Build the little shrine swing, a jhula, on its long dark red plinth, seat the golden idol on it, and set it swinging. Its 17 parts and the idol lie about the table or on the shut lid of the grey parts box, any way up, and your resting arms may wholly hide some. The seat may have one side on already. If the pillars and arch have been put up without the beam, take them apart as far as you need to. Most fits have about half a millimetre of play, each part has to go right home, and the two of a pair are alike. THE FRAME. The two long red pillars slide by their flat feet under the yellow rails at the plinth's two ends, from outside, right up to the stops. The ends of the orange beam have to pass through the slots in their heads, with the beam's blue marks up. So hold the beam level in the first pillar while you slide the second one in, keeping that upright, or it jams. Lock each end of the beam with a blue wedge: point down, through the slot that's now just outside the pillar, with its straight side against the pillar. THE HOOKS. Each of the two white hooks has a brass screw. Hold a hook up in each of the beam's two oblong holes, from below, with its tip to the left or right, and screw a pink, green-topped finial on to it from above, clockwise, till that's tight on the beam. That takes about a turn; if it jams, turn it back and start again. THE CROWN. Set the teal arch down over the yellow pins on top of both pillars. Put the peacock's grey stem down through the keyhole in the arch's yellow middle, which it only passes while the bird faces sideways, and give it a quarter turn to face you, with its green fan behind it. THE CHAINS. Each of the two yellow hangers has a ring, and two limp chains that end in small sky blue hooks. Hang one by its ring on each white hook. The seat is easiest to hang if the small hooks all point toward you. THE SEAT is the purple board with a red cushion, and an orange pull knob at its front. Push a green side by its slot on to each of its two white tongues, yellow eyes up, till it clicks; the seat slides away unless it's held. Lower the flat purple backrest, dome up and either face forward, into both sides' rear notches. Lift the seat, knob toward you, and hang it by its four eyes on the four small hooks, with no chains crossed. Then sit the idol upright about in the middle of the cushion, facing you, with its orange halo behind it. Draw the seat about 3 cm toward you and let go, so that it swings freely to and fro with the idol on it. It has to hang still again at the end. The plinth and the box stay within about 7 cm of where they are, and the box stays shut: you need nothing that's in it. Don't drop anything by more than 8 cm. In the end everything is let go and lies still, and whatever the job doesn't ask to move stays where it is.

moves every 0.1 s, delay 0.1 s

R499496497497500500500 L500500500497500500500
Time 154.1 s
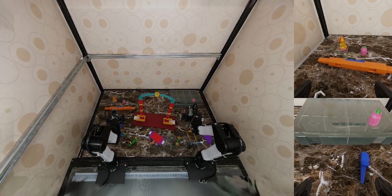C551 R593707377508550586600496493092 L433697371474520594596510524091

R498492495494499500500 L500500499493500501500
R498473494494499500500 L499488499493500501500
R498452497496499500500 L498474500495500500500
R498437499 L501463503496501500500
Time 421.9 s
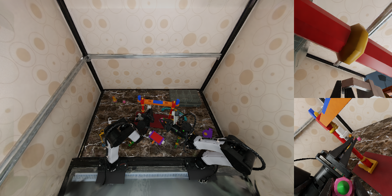C551 R525675344423504563548570554028 L509677370532488594449414507004

L503499503497500502497
L504499503497500502497
L503499503497500502497
L503500503497500502497
L504502503497500503497
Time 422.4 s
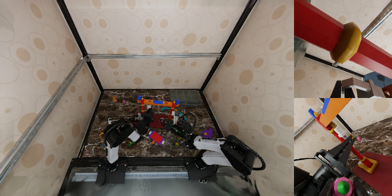C551 R525675344423504563548570554028 L509676370532488594448415506004

L500500500500500500497
L500500500
hold
hold
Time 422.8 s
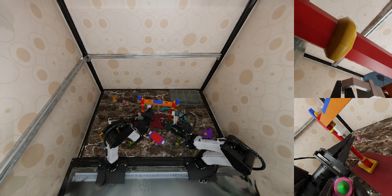C551 R525675344423504563548570554028 L509676371532488594449414506004

L499502500499500501497
L500502500498499502497
L500499500498499502497
L500496501497499502497
L501494501497499502497
L502491501
L502489500
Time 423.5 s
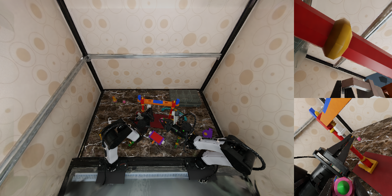C551 R525675344423504563548570554028 L509676371531492595451413509004

L503486500501500498497
L503483500502500497497
L503482501503500497497
L503479500503501496497
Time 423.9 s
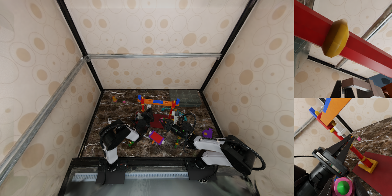C551 R525675344423504563548570554028 L509676370531494595452413510004

L503476500504501496497
L503476500504501495497
L503473501505500495497
L503470501506500494497
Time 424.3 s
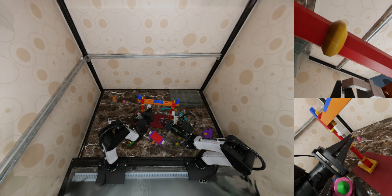C551 R525675344423504563548569554028 L508676370531495595453412511004

L503470501506500494497
L500500500500500500497
hold
hold
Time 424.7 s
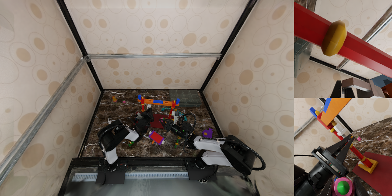C551 R525675344423504563548569554027 L508676370531495595453412511004

hold
L501496500502500499497
L502493500503501497497
L503490500505501496497
L502489500505501496497
L504487500507502495497
L505485501508502494497
L505484502508502494497
L504483503508502495497
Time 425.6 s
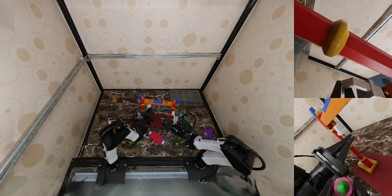C551 R525675344423504563548570554028 L509676371531493595451413509004

L504482504507501496497
L505480504507501496497
L504480501507501496497
L504480499507501496497
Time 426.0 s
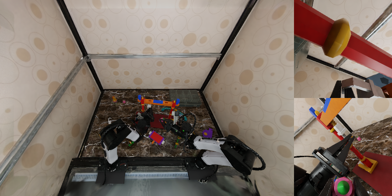C551 R525675344423504563548570554027 L509676371531492595451413509004

L504481496507501496497
L504482495506501496497
L503484497505501498497
L503486499504501499497
L503484500504501499497
L503482501504501498497
L503479501505501498497
L503476501505501498497
L503476500505501498497
L503473500506501497497
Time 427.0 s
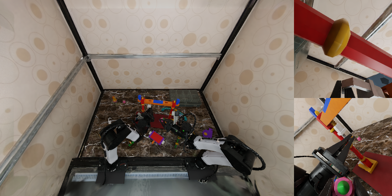C551 R525675344423504563548569554027 L509676370531493595452413509004

L503470500507501496497
L503470501507501496497
L503467501507501495497
L503464500508501495497
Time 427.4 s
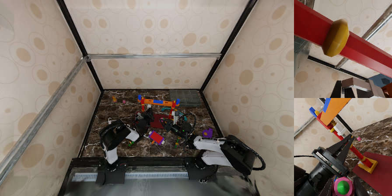C551 R525675344423504563548569554027 L509676370531494595452413510004

L503463500508501495497
L503461500509501494497
L503458500509502493497
L503454500510502492497
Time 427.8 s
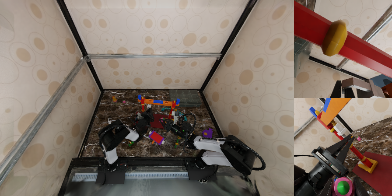C551 R525675344423504563548569554027 L509676370531495595453412511004

L503452500511502492497
L504452500511502491497
L505448500512502490497
L505445500513502490497
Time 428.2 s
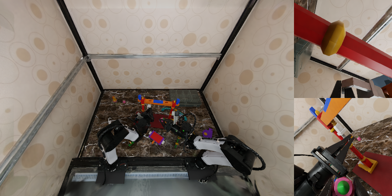C551 R525675344423504563548569554027 L508676370531497595455412512004

L505446500513502490497
L504442500513502489497
L504439500514502488497
L504440500514502488497
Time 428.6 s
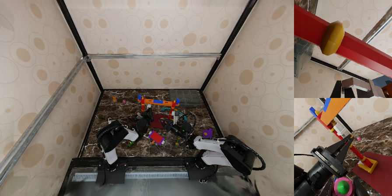C551 R525675344423504563548569554027 L509672371531494595453412510004

L502452499512502491497
L502448498513502490497
L503447498513502490497
L503445498513502489497
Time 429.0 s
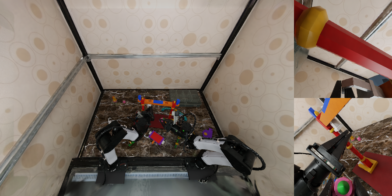C551 R525675344423504563548569554027 L509672371531495595453412511004

L502442498514502488497
L502442498514502488497
L502442498515502488497
L503442498515502488497
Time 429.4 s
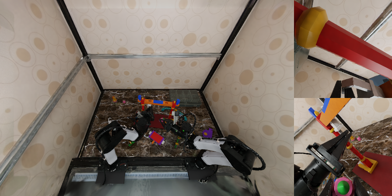C551 R525675344423504563548569554027 L509672371531495595453412511004

L502442498515502488497
L502442498515502488497
L502442498515502488497
L502443498515502488497
L500500500500500500497
L500500500
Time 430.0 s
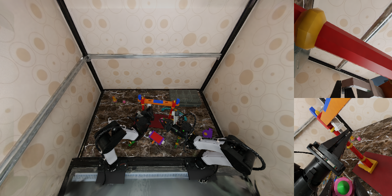C551 R525675344423504563548569554027 L509672371531497595455412512004

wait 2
L501495499503500498497
L501492499505501497497
L501489498507501496497
L501486498508501495497
L501485498510500494497
L501483497513500493497
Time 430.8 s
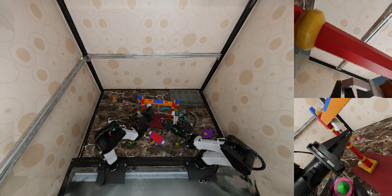C551 R525675344423504563548569554027 L509672371531497595455411512004

L499483498512498492497
L497483498511496492497
L498481497510496492497
L500480496510497491497
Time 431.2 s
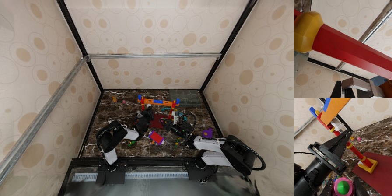C551 R525675344423504563548569554027 L508672372529494596456411508004

L504479496510501491497
L507479495510506491497
L510479494510509491497
L511478494510512491497
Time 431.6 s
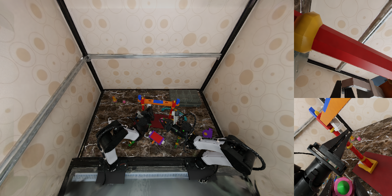C551 R525675344423504563548569554027 L508672371528494596456410508004

L513478494510514491497
L510476493511512491497
L508475493511509490497
L505472492511506490497
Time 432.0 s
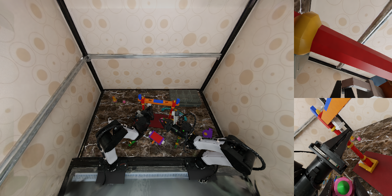C551 R525675344423504563548569554027 L509672372532494595456411509004

L503470492511503489497
L503470492511503489497
L502468492511502488497
L502465492512500488497
L502462492512501488497
L502460492512501488497
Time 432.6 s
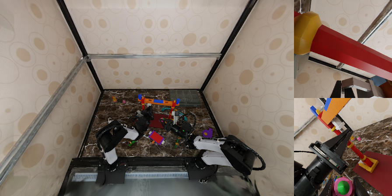C551 R525675344423504563548569554027 L509672372531494595456411509004

L502457492512502488497
L502454492512502488497
L502454492512502488497
L502451492513502487497
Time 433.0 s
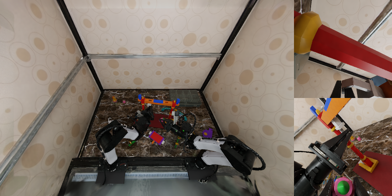C551 R525675344423504563548569554027 L509672372531495595457410510004

L502448492514502486497
L502447492515502485497
L502445492515502484497
L502443492516502484497
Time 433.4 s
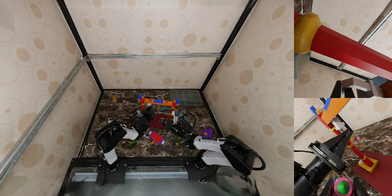C551 R525675344423504563548569554027 L509672372531496595457410510004

L502443491516502484497
L502443491516502484497
L502443491516502484497
L502443491516502484497
L502443491516502484497
L502443491516502484497
L502443491516503484497
L500500500500500500497
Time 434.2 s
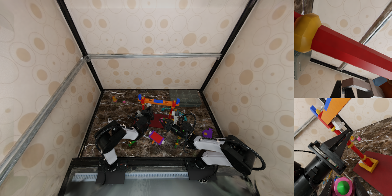C551 R525675344423504563548569554027 L509672372531497595458410511004

L500500500
hold
L498502499
L495515499
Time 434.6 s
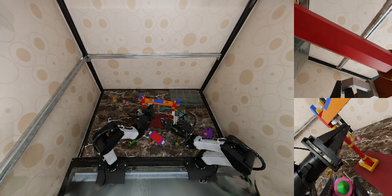C551 R525675344423504563548569554027 L510668372531496595458410510004

L495514499
L495514499
L496512499500500498497
L497510499501500495497
L498509499501501493497
L499509498501501492497
L499510498501501492497
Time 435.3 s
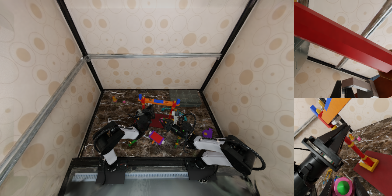C551 R525675344423504563548569554027 L511668372531494595456411509004

L499512498500501494497
L499514498499501496497
L499513498499501496497
L498511498499501496497
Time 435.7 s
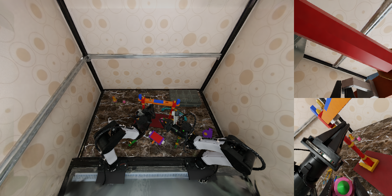C551 R525675344423504563548569554027 L511667372532492595453412508004

L498508498500501496497
L498506498500501496497
L498504498501501495497
L498501498501501495497
L498499497502501494497
L498496497502501494497
L498494497503501493497
L498491497504501493497
L498489497504501492497
L498488497504501492497
L498487497504501492497
L498487497504501492497
L498487497504501492497
L498487497504501492497
L498488497504501492497
L498487497505501492497
L498487497505501492497
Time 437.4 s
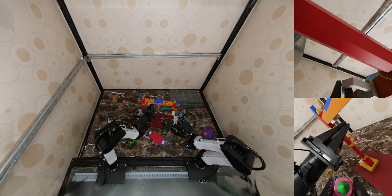C551 R525675344423504563548569554027 L511667372532492594452413509004

L497488497505500493497
L497488497505500493497
R504507498497499495490 L497489497504500493497
R507514497495498490490 L497490498504500493497
R512508492496496487490 L497493498503500494497
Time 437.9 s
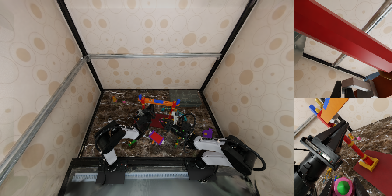C551 R526676344422508563550569553027 L511667372532491594451413509004

R516501489496495486490 L497496498502500494497
R519494484498494487490 L497498498502500495497
R520492479498493487490 L497500498502500496497
R522499473497493486490 L496501498501500496497
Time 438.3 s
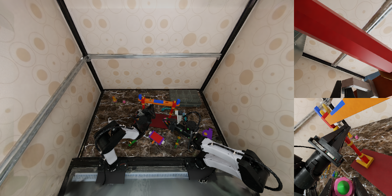C551 R532668340422510561553563557027 L511667372532491594451414509004

R523502469496492486490 L497501498501500497497
R524505464496492487490 L497501499501499497497
R524507461496492487490 L496501499501499497497
R520504460498490486490 L496501499501499497497
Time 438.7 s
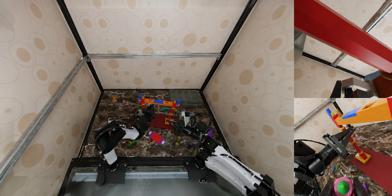C551 R542661329419514558554556563027 L511667372533491594450414509004

R516500461501488485490 L497501499501499497497
R504488477504484480490 L497501499501499497497
R493481489507479476490 L497501500
R483473505509476475490 L497501500
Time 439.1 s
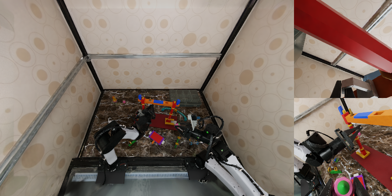C551 R545653323417520551555543572027 L511667371533490594449414509004

R479472514510473476490 L497500501
R478474523512473479490 L497500501
R479473528513472483490 L497500501
R473478535512475487490 L497500501
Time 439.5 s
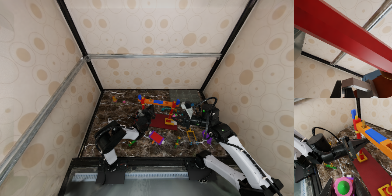C551 R537638337413535534542519589027 L511667371533489594449415508004

R467483540510478490490 L497500500
R459489547509483493490 L497500500
R453492554508487495490 L497500500
R447502552506488497490 L497500501
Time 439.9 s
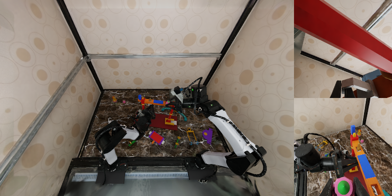C551 R524632356411539525529505595027 L511667371533489594448415508004

R445510551504489497490 L498500500
R449514542503490499490 L498500500
R453512536503492500490 L498500501
R469519520500494499490 L498500501
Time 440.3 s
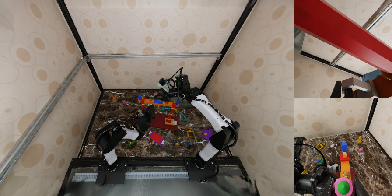C551 R510636369410540519521502598027 L511667371533489594448415508004

R481524510498496499490
R491520503498498499490
R494515501499498500490
R495514500
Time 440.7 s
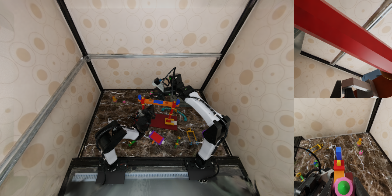C551 R506638372410539518519500598027 L511667371533489594448415508004

R496514499497498499490
R496513498497498499490
R497514498496498499490
R497514497496498499490
